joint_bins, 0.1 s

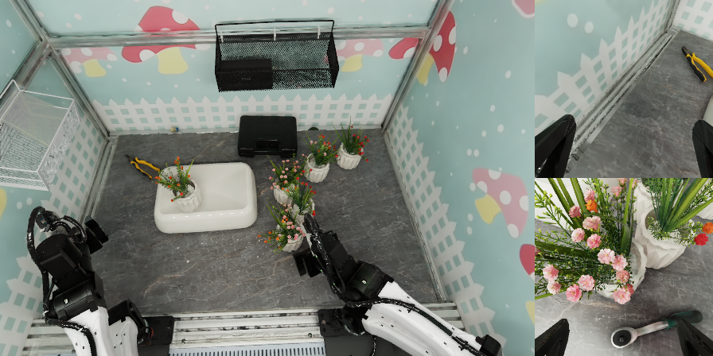R joints 44 33 24 -34 15 12, 188 -184 119, 67 29 -68, 42 -91 3, 91. L joints 28 25 31 -26 -4 -1, 211 436 232, 77 52 -37, 56 -83 0, 91. Camera -133 -45 957, 56 -3 -83, -4 -100 1

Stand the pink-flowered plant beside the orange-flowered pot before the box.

124 140 125 144 125 125 255 128 128 128 128 128 128 254
